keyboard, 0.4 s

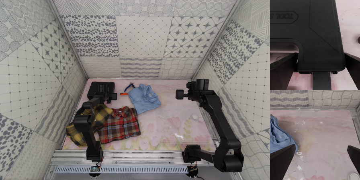R 357 599 464, -2 68 73, 100 2 1, 86. L -238 811 593, 1 74 67, 100 1 -2, 73. Camera 868, 1 78 63, 100 -1 0

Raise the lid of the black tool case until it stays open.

L> r4 x1
